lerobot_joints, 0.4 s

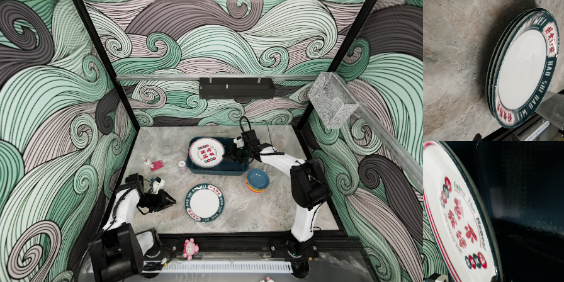R joints 23 111 79 -18 -36 55, 407 -16 130, 25 74 -62, -18 -59 -79, 4. L joints 19 66 35 -63 44 5, 169 236 93, 17 -68 -71, 17 -69 71, 24. Camera -125 53 884, 65 0 -76, 0 -100 0
{"right_j1.pos": 23.4, "right_j2.pos": 111.1, "right_j3.pos": 78.8, "right_j4.pos": -17.6, "right_j5.pos": -35.7, "right_j6.pos": 54.9, "right_grip.pos": 4, "left_j1.pos": 19.0, "left_j2.pos": 65.9, "left_j3.pos": 34.7, "left_j4.pos": -62.5, "left_j5.pos": 43.6, "left_j6.pos": 5.2, "left_grip.pos": 25}

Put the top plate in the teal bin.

{"right_j1.pos": 20.6, "right_j2.pos": 118.9, "right_j3.pos": 91.1, "right_j4.pos": -27.6, "right_j5.pos": -39.1, "right_j6.pos": 49.8, "right_grip.pos": 0, "left_j1.pos": 19.0, "left_j2.pos": 65.9, "left_j3.pos": 34.6, "left_j4.pos": -62.8, "left_j5.pos": 43.6, "left_j6.pos": 5.2, "left_grip.pos": 26}
